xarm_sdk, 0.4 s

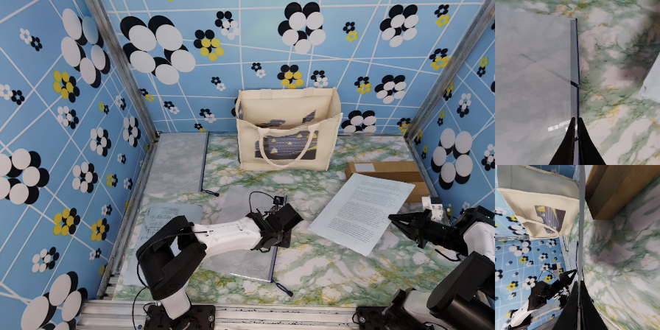R 243 -323 161, 61 66 -44, -27 -35 -90, 2. L 242 12 55, 40 -22 -89, -24 -96 13, 5. Camera -120 77 893, 61 4 -79, 1 -100 -4
right.set_servo_cartesian([243.2, -323.2, 161.0, -116.2, -2.3, -41.9])
right.set_gripper_position(16)
left.set_servo_cartesian([241.9, 11.6, 54.8, 171.8, -26.0, -10.1])
left.set_gripper_position(42)

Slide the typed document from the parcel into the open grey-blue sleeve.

right.set_servo_cartesian([219.1, -273.9, 131.5, -115.1, -0.1, -22.9])
right.set_gripper_position(0)
left.set_servo_cartesian([247.6, -11.3, 62.4, 164.2, -28.0, -7.2])
left.set_gripper_position(0)
